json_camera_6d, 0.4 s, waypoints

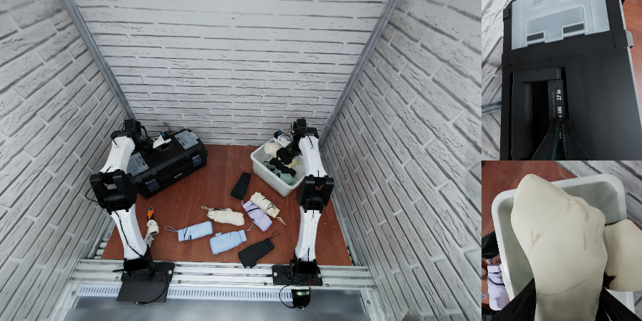R 216 -17 967, -26 36 90, 81 -42 40, 61. L -415 -41 970, 28 20 94, 56 76 -33, 0. Camera 915, 3 -63 -78
{"right": {"position": [0.216, -0.017, 0.967], "rotation": [-0.520, -0.835, 0.179, 0.813, -0.420, 0.403], "gripper": 0.061}, "left": {"position": [-0.415, -0.041, 0.970], "rotation": [0.776, -0.622, -0.106, 0.563, 0.758, -0.329], "gripper": 0.000}}

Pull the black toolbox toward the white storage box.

{"right": {"position": [0.212, 0.024, 1.033], "rotation": [-0.592, -0.801, 0.091, 0.735, -0.491, 0.468], "gripper": 0.020}, "left": {"position": [-0.362, 0.002, 0.946], "rotation": [0.754, -0.651, -0.084, 0.550, 0.697, -0.460], "gripper": 0.000}}
